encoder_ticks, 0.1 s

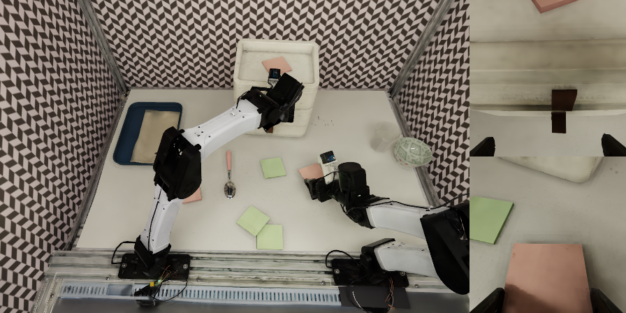R joints 21 69 12 21 -3 -1, 282 -190 41, 73 32 -60, 40 -92 -1, 75. L joints -47 121 114 -42 -32 -30, 444 -27 200, 76 -3 -65, -6 -100 -2, 93. Camera -198 47 859, 57 4 -82, 3 -100 -2
2287,2834,2188,2282,2018,2032,75,1517,3420,3341,1565,1688,1705,93

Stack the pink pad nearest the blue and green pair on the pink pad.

2306,2744,2281,2083,2041,2042,34,1495,3324,3173,1670,1643,1671,94
